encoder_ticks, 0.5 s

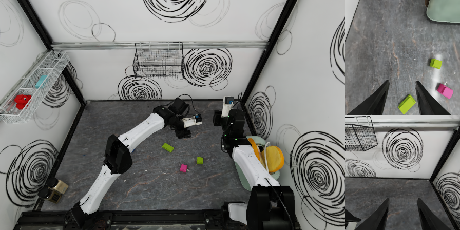R joints 0 74 49 11 0 0, 429 -303 265, 97 0 -24, 0 -100 0, 56. L joints -44 143 141 -58 16 32, 395 -147 128, 15 -53 -84, -98 -17 -7, 56. Camera -119 -55 881, 64 -1 -77, -1 -100 1
2051,2889,2600,2175,2047,2051,56,1548,3674,3649,1391,2231,2417,56

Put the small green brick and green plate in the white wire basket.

2051,2889,2600,2175,2047,2051,56,1429,3765,3672,1349,2262,2501,56
